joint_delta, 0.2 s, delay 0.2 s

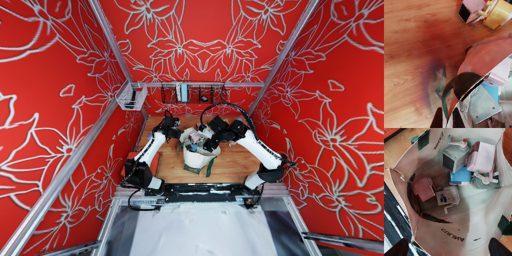R joints 51 93 112 -83 -2 -3, 211 -26 295, 25 37 -89, 82 -57 0, 85. L joints -14 82 73 -46 8 -1, 354 180 198, 51 -29 -81, -32 -94 13, 10. Camera -149 80 879, 64 -1 -77, -1 -100 1

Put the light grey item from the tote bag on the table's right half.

R418486232837340177501 L500500500500500500490
